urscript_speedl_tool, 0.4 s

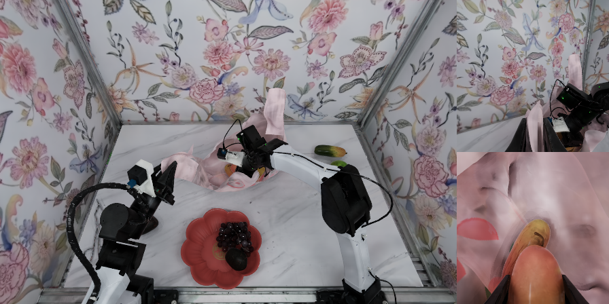R 47 779 564, -31 87 38, 28 -31 91, 51. L -149 533 397, 43 -25 87, 89 -2 -45, 17. Camera 868, 0 77 64, 100 0 0

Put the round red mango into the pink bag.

speedl(in_tool([-0.001, 0.001, 0.001, 0.00, 0.00, 0.00]), a=5) # right
rq_move(136) # right
speedl(in_tool([0.000, 0.000, 0.000, 0.00, 0.00, 0.00]), a=5) # left
rq_move(255) # left
